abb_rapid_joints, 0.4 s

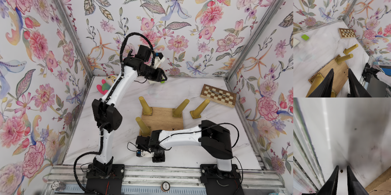R joints 76 114 74 -56 2 -16, 80 18 14, 1 -10 -99, 100 4 0, 21. L joints -26 120 132 -62 34 -4, 418 -8 299, 24 -73 -64, -63 -62 47, 34. Camera -148 75 858, 61 1 -79, 0 -100 -1
T_ROB_R: MoveAbsJ [76.4,114.5,74.4,-55.6,1.7,-15.9], vmax, fine, tool0;
T_ROB_R: g_MoveTo 20.6;
T_ROB_L: MoveAbsJ [-26.0,120.1,131.8,-62.2,33.7,-4.2], vmax, fine, tool0;
T_ROB_L: g_MoveTo 34.4;

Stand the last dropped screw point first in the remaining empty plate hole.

T_ROB_R: MoveAbsJ [76.5,113.1,73.3,-55.6,1.8,-15.7], vmax, fine, tool0;
T_ROB_R: g_MoveTo 20.8;
T_ROB_L: g_MoveTo 33.6;
